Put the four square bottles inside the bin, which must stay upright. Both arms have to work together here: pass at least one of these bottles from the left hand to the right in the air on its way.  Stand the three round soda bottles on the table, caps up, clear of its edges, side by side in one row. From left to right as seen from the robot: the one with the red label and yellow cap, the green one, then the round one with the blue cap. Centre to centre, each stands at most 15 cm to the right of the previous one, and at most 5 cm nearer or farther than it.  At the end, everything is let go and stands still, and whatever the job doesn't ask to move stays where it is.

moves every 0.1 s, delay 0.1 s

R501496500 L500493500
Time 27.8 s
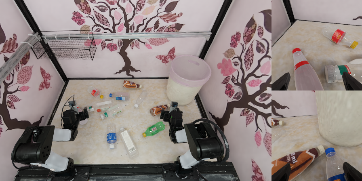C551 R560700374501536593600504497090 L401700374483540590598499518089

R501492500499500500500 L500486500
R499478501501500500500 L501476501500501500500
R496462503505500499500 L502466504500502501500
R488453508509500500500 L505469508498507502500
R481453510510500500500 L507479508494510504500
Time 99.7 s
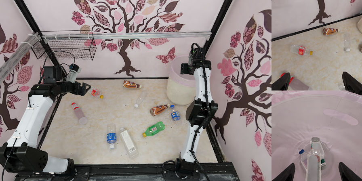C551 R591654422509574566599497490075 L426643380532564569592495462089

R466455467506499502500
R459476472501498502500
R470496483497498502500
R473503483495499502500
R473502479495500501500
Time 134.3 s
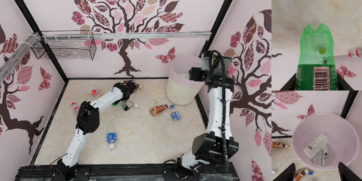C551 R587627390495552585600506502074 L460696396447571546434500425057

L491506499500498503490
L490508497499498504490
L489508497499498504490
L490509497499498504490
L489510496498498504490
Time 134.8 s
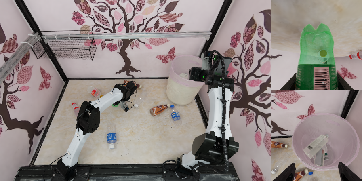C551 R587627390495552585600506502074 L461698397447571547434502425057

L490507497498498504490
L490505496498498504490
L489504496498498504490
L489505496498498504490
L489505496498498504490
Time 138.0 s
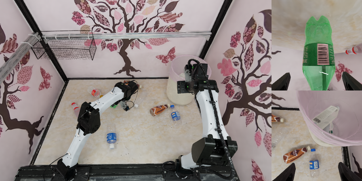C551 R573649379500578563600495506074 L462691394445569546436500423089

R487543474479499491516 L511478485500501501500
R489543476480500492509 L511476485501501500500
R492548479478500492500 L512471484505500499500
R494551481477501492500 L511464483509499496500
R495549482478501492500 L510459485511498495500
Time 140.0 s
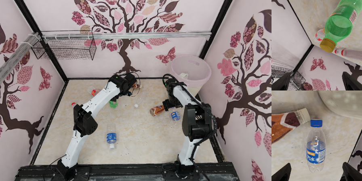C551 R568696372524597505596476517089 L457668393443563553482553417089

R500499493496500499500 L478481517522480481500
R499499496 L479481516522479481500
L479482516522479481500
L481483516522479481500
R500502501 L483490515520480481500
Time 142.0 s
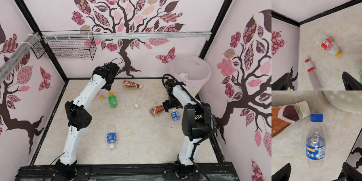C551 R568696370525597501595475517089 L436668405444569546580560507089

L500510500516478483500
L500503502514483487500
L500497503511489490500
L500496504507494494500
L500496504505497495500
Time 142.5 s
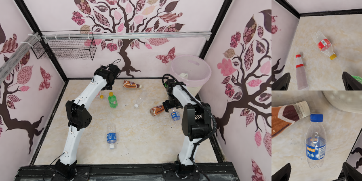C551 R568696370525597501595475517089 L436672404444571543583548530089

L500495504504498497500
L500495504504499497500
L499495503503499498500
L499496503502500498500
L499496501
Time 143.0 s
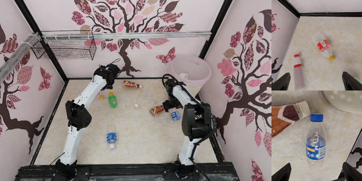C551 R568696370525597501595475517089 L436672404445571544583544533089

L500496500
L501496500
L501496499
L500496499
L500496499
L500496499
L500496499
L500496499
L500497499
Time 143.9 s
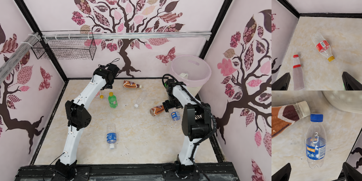C551 R568696370525597501595475517089 L436672405445571544584543534089

hold
hold
hold
hold
L499503497504494497500
L498505495508488493500
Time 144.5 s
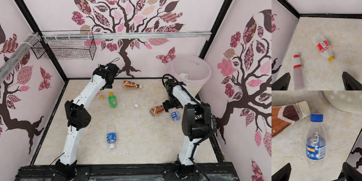C551 R568696370525597501595475517089 L436671405446571545584543534089

L494508495511482490500
L491510497514479488500
L487517503515477487500
L482523507515476486500
L481530516515477487500
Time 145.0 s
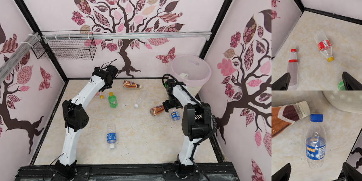C551 R568696370525597501595475517089 L433673402444572542579530554089

L481537522514479488500
L485537524513482490500
L490542524510486493500
L493548522506490495500
L495551520502492497500
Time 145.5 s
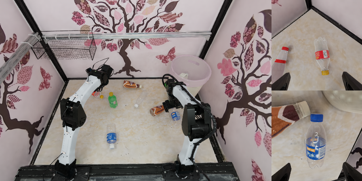C551 R568696370525597501595475517089 L426678408445571543568509573089

L495548517501494498500
L495541514500495498500
L496533512501496498500
L497531510500496499500
L497533509500496499500
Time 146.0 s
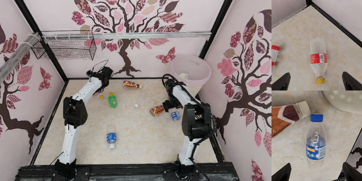C551 R568696370525597501595475517089 L425686413445571543563503577089

L497535508499497500500
L496534508499497500500
L496533507498497500500
L496534505497497500500
L496533503496497501500
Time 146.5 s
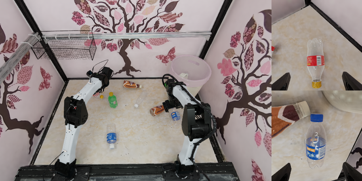C551 R568696370525597501595475517089 L425689416445571544562499579089

L497528503497498501500
L498524503
L497522503
L497522503
L497520502
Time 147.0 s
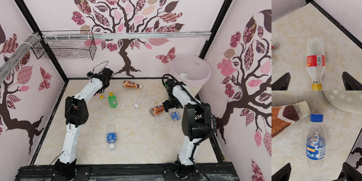C551 R568696370525597501595475517089 L425692416444571543561500579089

L498514501
L499505501
L500498501
L500497500
L500497500
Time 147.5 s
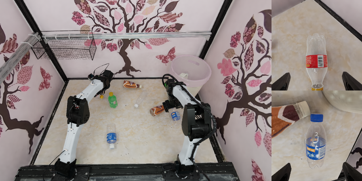C551 R568696370525597501595475517089 L424697416444572541560502580089

L500497500
L500497499
L500497499
L500498499
L500498499
L500498499
L500498499
L500498499
L500498499
L500498499
L499498500
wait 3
R498500499501502497494
R496500499501504494494
R499510500501505492500
R503520500501506490500
R511530500501505492500
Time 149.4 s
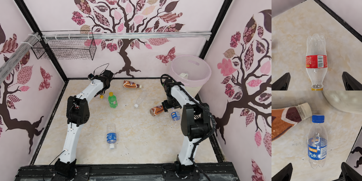C551 R566696370528596503595472515084 L424697416443572541560502580089

R515535497500504494500
R515532497500502496500
R512522500500502497500
R512518501500501497500
R511516500500500497500
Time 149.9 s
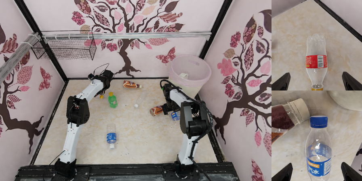C551 R569706370531595502594469512084 L424697416443572541560502580089

R510517497499500497500
R510517495498500497500
R509514495498500497500
R509514495498500497500
R509514494498500497500
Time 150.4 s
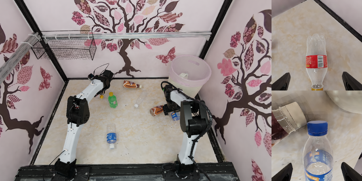C551 R570710372531595504594469511084 L424697416443572541560502580089

R509515494497500497500
R509513493497500497500
R508510493497500497500
R507508493497500497500
R506507492497500497490
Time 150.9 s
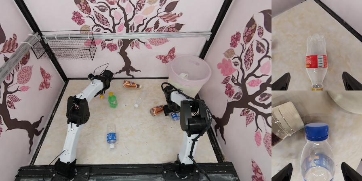C551 R571712372531595504594469511084 L424697416443572541560502580089

R506507492497500497490
R506506492497500497494
R505505493497500497500
R504503496
R502502497
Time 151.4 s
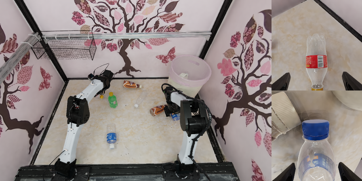C551 R573714371533595502594467512074 L424697416443572541560502580089

R501500498499500499468
R500500499500500500468
R499499500500500500482
R499500500500500500488
R499499500500500500489
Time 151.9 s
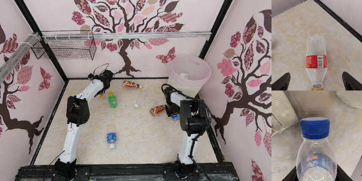C551 R573714370534594501593466512053 L424697416443572541560502580089

R499500500500500500489
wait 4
R500494498
R500489496
R500479494
R500470492
R500455488504500500490
R500443486507500500490
R492435494514499500490
R484435500519498499490
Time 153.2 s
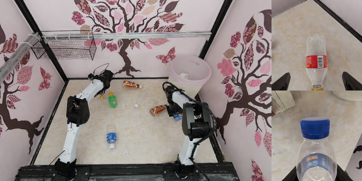C551 R573704366534594502593466512053 L424697416443572541560502580089

R474449513521497499490
R469462524522497500490
R473473528521498501490
R472475536523498503490
R470472541526498504490
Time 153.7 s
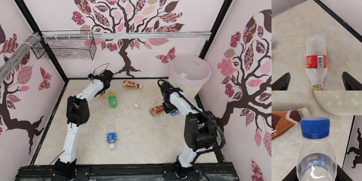C551 R564692368534592521592463512053 L424697417443572541560502580089

R470472541526499504490
R466469541528498505490
R464467542530498506490
R469469537527498506490
R468468534528498507490
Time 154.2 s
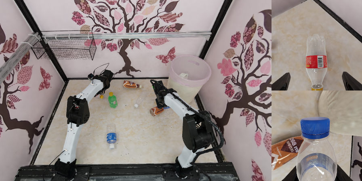C551 R552688379530585542592463510053 L424697417443572541560502580089

R466467532529498507490
R471469526526498507490
R467464526528498508490
R466459527530498510490
R471460524527499509490
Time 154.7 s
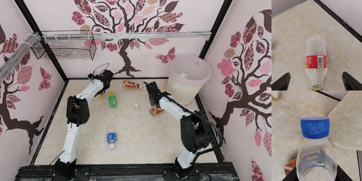C551 R542686386525577559593464508053 L424697417443572541560502580089

R467457523529498510490
R464454523531497511490
R470458519527498510490
R466454518528497512490
R463451519530497512490
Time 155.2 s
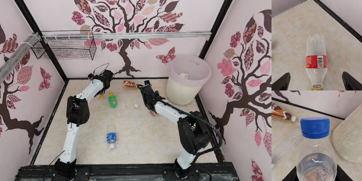C551 R530682391517562576594467505053 L424697417443572541560502580089

R469457515526498511490
R465458513527497511490
R463460513528497512490
R457465512529496512490
R453469510529496513490
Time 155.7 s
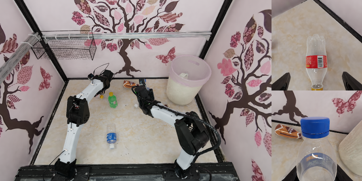C551 R517673395508541591597475503053 L424697417443572541560502580089

R453473508528496514490
R455474507527497515490
R457481505525498515490
R459488503524498515490
R470486502520499513490
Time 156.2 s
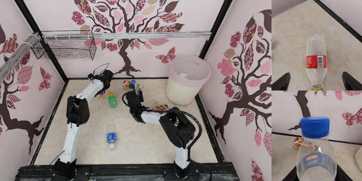C551 R499676396500521598598482504053 L424697417443572541560502580089

R475490502517499513490
R477492502516499514490
R474500502515499514490
R474510501513498512490
R476512501511498512490
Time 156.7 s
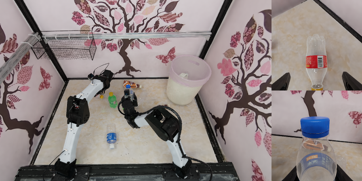C551 R490687396497511599599486504053 L424697417443572541560502580089

R480507501511499512490
R485495503511499512490
R488492502510499512490
R491491502509499511490
R492493502509499510490
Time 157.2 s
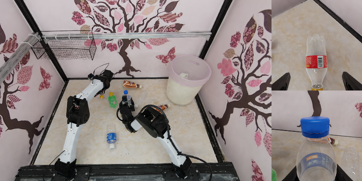C551 R486699396496509600599488505053 L424697417443572541560502580089

R492492502508499509490
R492491501507499509490
R492491501506498508490
R492494501506498507490
R492494501505498506490
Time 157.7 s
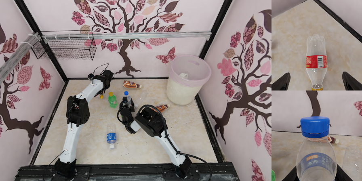C551 R486702396497505600600491504053 L424697417443572541560502580089

R492496501505498506490
R492498500504498504490
R492501500503498504490
R493503499503498503490
R493503499502497503490
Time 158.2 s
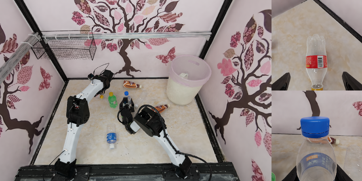C551 R486702397497502600600494503053 L424697417443572541560502580089

R493503499502497502490
R493503499501497501490
R492503499501497501490
R492503499500497501490
R492503499500497501490
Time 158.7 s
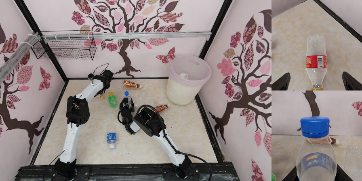C551 R486702397498501600600496502053 L424697417443572541560502580089

R494503499
R495503499
R495503499
R495502499
R496503499
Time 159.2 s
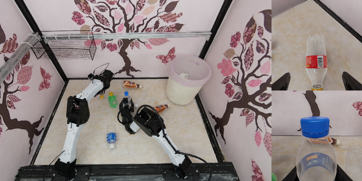C551 R485702397497500600600497503053 L424697417443572541560502580089

R497503499
R499503499
R499502499
R500502499
R500502500
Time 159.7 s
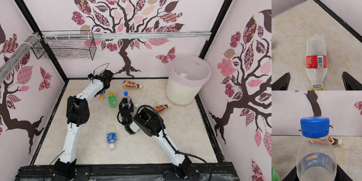C551 R484702397496500600600497504053 L424697417443572541560502580089

R501502500
R501502500
R501502500
R501502500
R501502500
R501502500
R501502500
R501502500500500499537 L500500500499499498500
R501502500500500499537 L500500501498498497500
R501499500501501500525 L497511503497498495500
R502488501504502504500 L494530504494497494500
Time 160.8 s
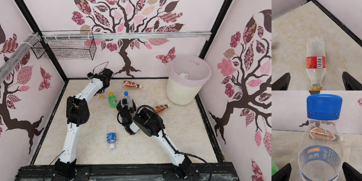C551 R484707396494505600600493506088 L424692417444571542560499580089

R502481502505502505500 L491554502491498495500
R502481502505502505500 L492561503491499497500
R501482502505501505500 L495560502493500498500
R501484502504501505500 L500550502495501499500
R501486502503501504500 L501545502496502499500
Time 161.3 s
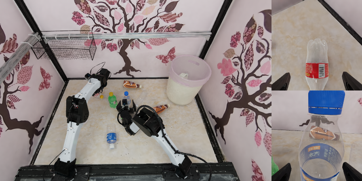C551 R484706396494504600600494506089 L419699419445574538557499582089

R501489501502501502500 L501542503496502499500
R501491501 L499542503495502499500
R501492501 L499540502495501499500
R501493501 L499540500495501499500
R500494501 L499540499494501499500
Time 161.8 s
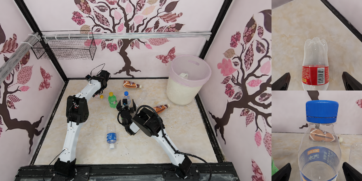C551 R484705396495502600600496505089 L419703421446574540557498582089

R500497501 L500540499494502500500
L500541499494502500500
R501502501 L499540498494502500500
L500538497494501500500
L500536496494501500500
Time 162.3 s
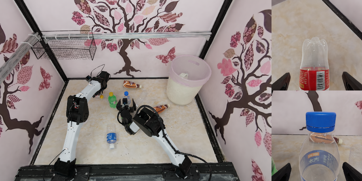C551 R484703396495501600600497505089 L418706422446574540557497582089

R499502500 L501534496494501500500
L501533496494501499500
L501533495494501500488
L501530495494501500488
L501520496496501500493
